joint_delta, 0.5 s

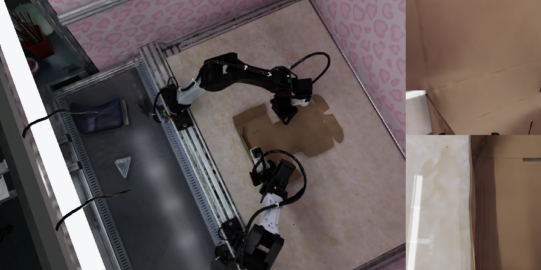R joints 37 84 36 -14 -32 -44, 187 -49 41, -1 66 -75, 100 1 0, 2. L joints -24 118 88 -47 26 -28, 370 59 54, 0 -48 -88, 3 -88 48, 30. Camera -79 -133 1386, 9 20 -98, 91 -42 0

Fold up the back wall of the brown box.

R500500500500500500498 L445629742263340478501
